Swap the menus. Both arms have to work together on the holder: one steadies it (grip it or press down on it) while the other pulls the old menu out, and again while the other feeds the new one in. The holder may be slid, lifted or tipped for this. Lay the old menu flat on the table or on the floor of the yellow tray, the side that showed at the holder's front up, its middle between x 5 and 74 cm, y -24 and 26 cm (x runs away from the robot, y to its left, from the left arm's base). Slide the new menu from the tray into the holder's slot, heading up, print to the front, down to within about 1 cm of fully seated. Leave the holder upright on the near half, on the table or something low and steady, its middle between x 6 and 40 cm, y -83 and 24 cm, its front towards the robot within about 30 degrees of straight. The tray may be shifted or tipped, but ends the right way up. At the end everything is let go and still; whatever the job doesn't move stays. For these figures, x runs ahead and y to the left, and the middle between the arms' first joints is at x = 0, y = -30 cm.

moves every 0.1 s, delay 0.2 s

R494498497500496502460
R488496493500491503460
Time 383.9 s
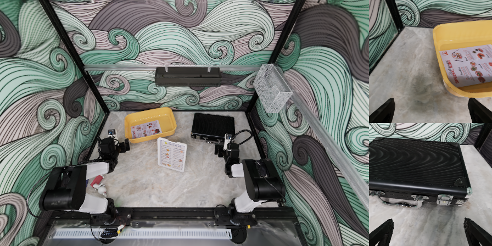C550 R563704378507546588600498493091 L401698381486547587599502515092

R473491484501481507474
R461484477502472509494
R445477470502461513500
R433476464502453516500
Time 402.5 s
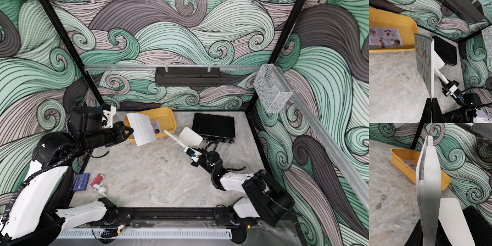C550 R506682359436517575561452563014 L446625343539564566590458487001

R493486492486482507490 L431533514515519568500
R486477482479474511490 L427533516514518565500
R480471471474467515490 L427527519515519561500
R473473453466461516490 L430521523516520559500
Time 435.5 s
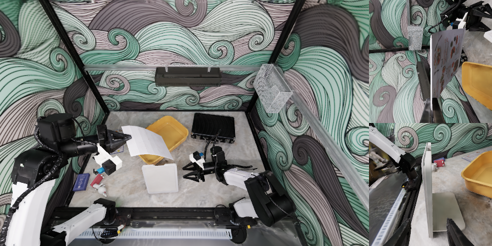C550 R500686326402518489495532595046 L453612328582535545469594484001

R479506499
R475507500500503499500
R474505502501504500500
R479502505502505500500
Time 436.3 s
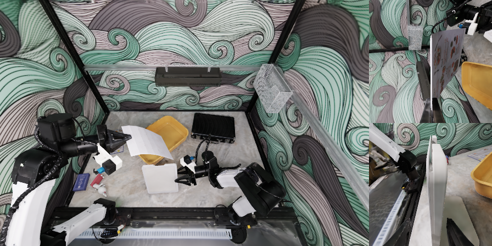C550 R489689322403520488495532595046 L453612328582535545469594484001

R498500505
R498501504
R498501503
R498500503
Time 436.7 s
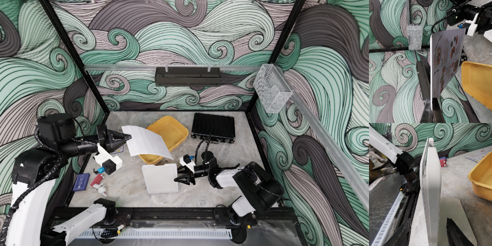C550 R489689323402519490496532595046 L453612329582535545469594484001

R499500502
R499499502
hold
hold
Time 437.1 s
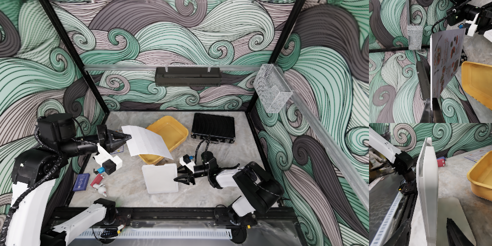C550 R489690323402520491497532595046 L453612329582535545469594484001

hold
hold
hold
hold
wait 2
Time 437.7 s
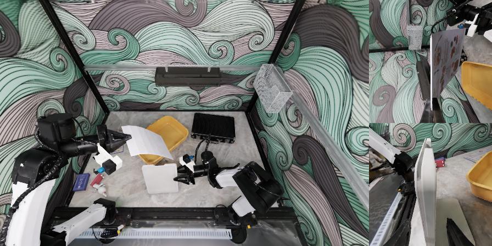C550 R488689324402520491497531595046 L453612329582535545469594484001

R500501500500500500460
R500501500500500500460
R500500500500500500475
R500501499499500500487
R500501499499500500487
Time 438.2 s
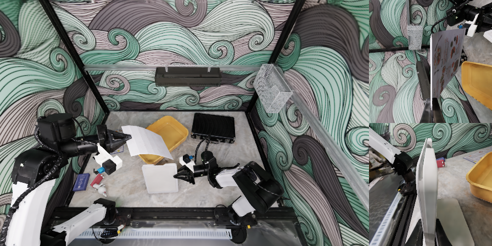C550 R488689324402520491497531595014 L453612329582535545469594484001

R500501499499500500487
hold
hold
R501497499 L500499500
R501493499 L500497500
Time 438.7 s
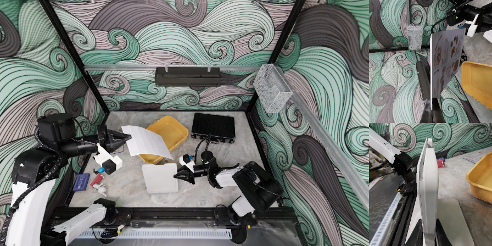C550 R488689324402519491497531595014 L453612329582535545469594484001

R503485498501503499490 L500494500
R506477497503505498490 L500492499
R510469495507509496490 L500492499
R513463494512512496490 L499492498
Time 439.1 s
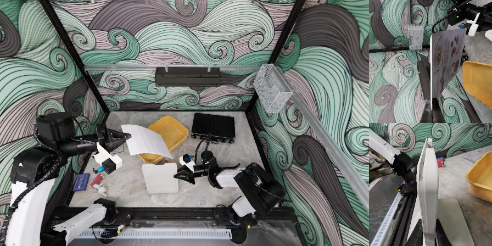C550 R489688323403522493501533594014 L453609329582534546469594485001

R516462495518517495490 L499493498
R518465497520520493490 L500495498
R518475504522525490490 L500499498
R518481511523528489490 L500501498
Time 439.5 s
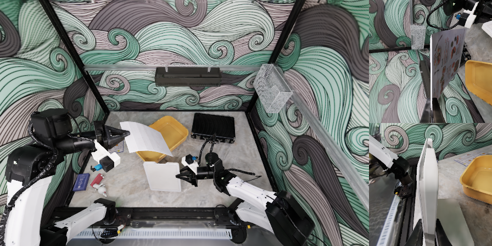C550 R493677319404527509515522596014 L453606329582534546469594486001

R517486522525531488490 L499503499
R516485531528533490490 L499503499
R515482537531535491490 L501507499499500501500
R515477540534536493490 L502511500498500502500
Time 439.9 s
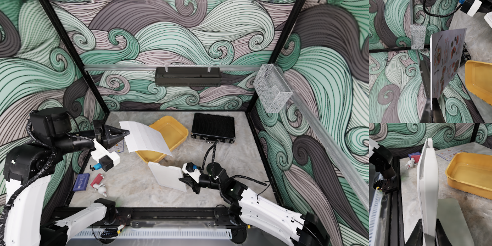C550 R497680317415541533537503593014 L453606329582534546469594485001

R518480543535538493490 L505519501498500503500
R521482546535540493490 L506525503498499504500
R522482544533539494490 L507528504498498504500
R523481539531537495490 L507527507499497503500
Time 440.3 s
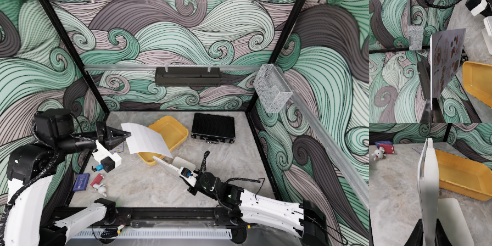C550 R498682323432538562557474578014 L454611328582538543466592483001

R522477532526531499490 L507522509500497502500
R519473526523526502490 L506517509502497501500
R515468519517519506490 L504510508502497500500
R510466514514513508490 L503507507502498499500
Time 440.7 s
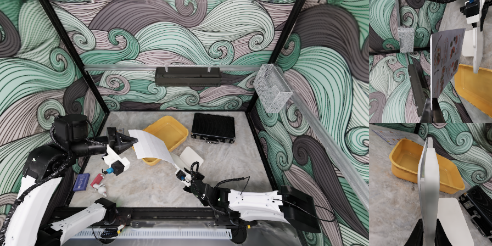C550 R501685329452531582567452557014 L457619329580543542462590479001

R508467510511509509490 L502502506502498499500
R506470508509507509490 L501501504
R506474507508506507490 L501500502
R506477506507505507490 L501501502
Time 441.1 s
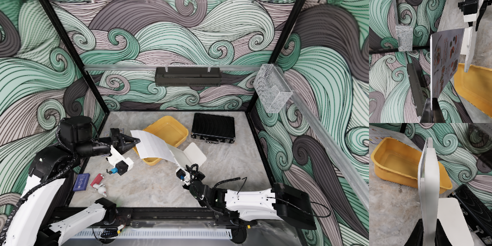C550 R503683331460525588571448547014 L457621331579543543462590480001

R505479505506504506490
R503482504504503506490
R502488502503502504490
R500494501
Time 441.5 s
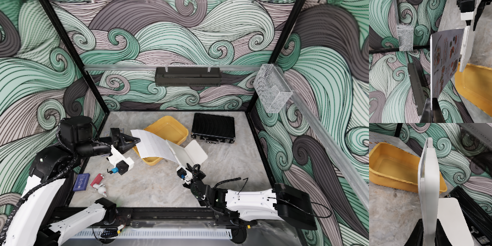C550 R504679333462518591575448542014 L458622331579542544463591480001

R499498500
hold
R498501499
R498502499
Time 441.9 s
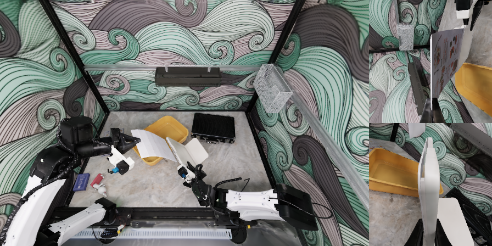C550 R504677333463516592577449540014 L458621332579542545463591481001

R498502500
R499501500
R498501500
R498501499
R498501499
R498501499
R499501499
R499501500 L501501501
L502502502
L502503504
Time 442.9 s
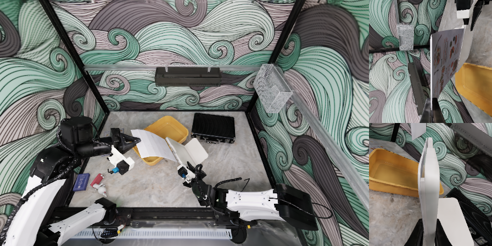C550 R504677333463516591576449540014 L458622332579542545463591481001

L502502505500499499500
L502501505
L502500504
L501498502
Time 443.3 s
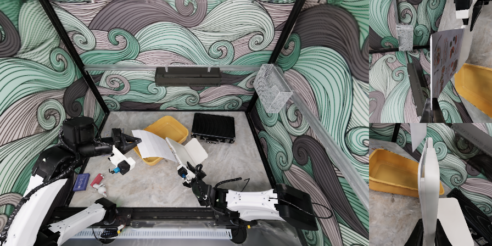C550 R504677333462516591576450541014 L458623332579542544463591480001

L500498502
L500498502
L500498501
hold
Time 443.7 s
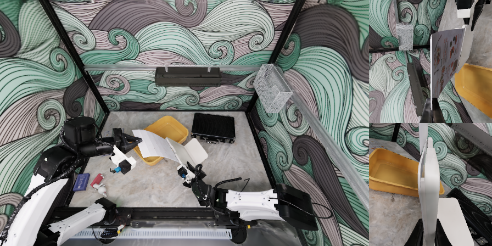C550 R504677333462517591576449541014 L459623333579542544463591480001

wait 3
L499501500
L498503499501500498500
L499506500501500497500
L500508499501500497500
L501507499502501497500
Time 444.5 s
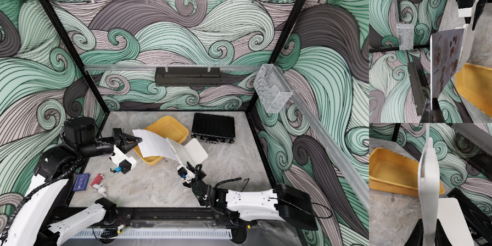C550 R504677333462517591576449541014 L459624333579541545464591480001

L501508499
L502514499501501499500
L504518500
L511516504495501507500
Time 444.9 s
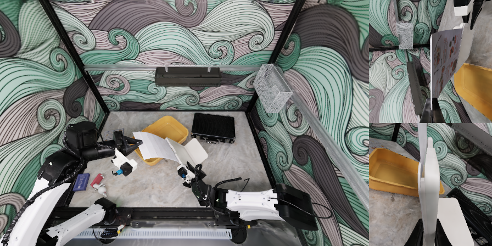C550 R504677333462517591576449541014 L458627333579540546465592481001

L516511509492501515500
L519504511488500522500
L517509514485499528500
L509513508486498527500
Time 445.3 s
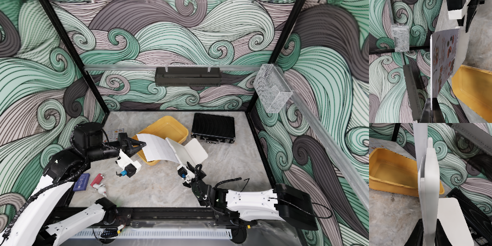C550 R504677333463517591576449540014 L464629334577548542457588477001

L501516503487498525500
L491513496492498518500
L489509494495499512500
L490509493497499508500
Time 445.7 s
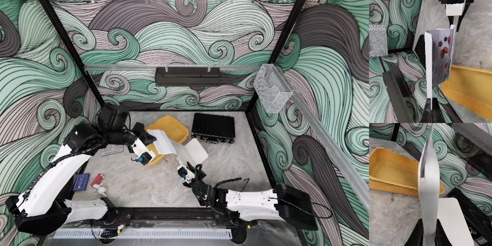C550 R504677333463517591576449540014 L470631339565567535441574467001

L493506494498500505500
L495503496499500503500
L496502497
L497501497
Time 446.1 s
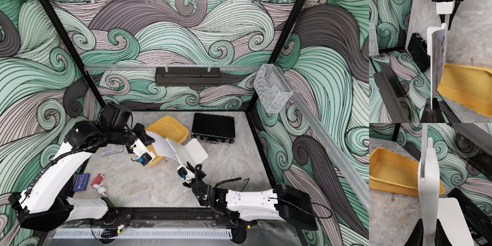C550 R504678333462517591576449541014 L468633338560573534437569464001

L498500498
L499499498
hold
hold
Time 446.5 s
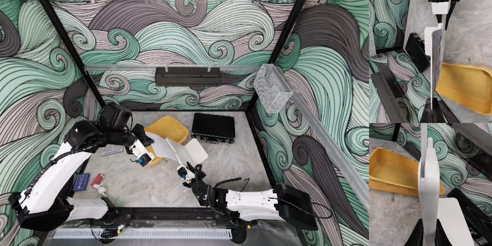C550 R504677333462517591576449541014 L467634338558574533435567464001

hold
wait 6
L506505503499501503500
L512511505497501507500
L521527512495500512500
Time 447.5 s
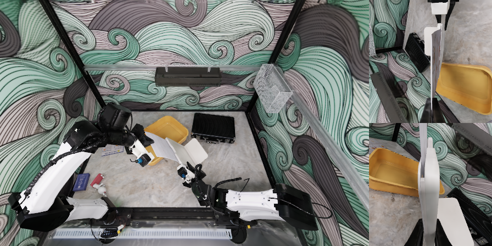C550 R504677333462517591576449541014 L467633337559574533435567464001

L527544518492498516500
L527556520491498516500
L526557521493497514500
L522552519496498509500
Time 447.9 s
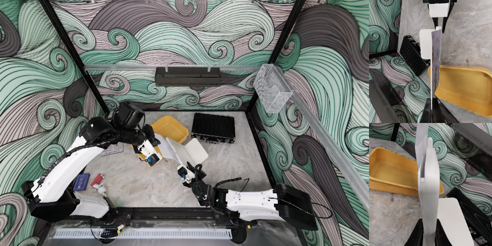C550 R504677333463517591576449540014 L475642340550582528427557462001

L521550518497498506500
L516539516499498504500
L513529514500498502500
L509519511
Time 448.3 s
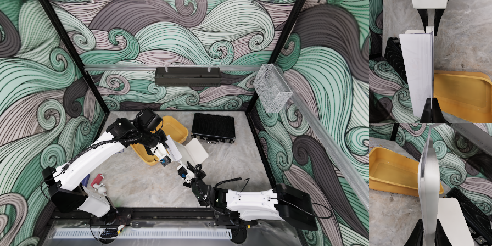C550 R504678333463517592576449540014 L481655344544587524423550460001

L506515508
L505513507
R498499499 L505513507
R498499499 L505512507
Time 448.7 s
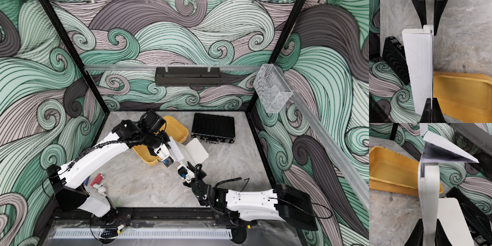C550 R504678333464517592576449539014 L482657345544586525423550460001

R498499499 L505512507
R498499498 L504512506
R498499499 L504511506
R498498499 L504509506
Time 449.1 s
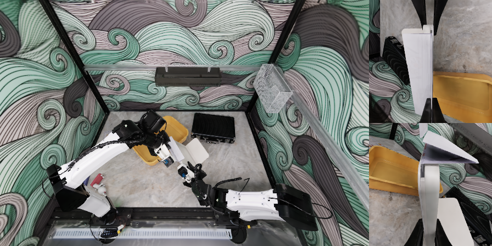C550 R505678333464517592576448539014 L482658345543587525423550460001

R497496499500499503490 L504507506
R497496499500499503490 L504506506
R497496499500499503490 L504506506
R497496498500498503490 L504506505
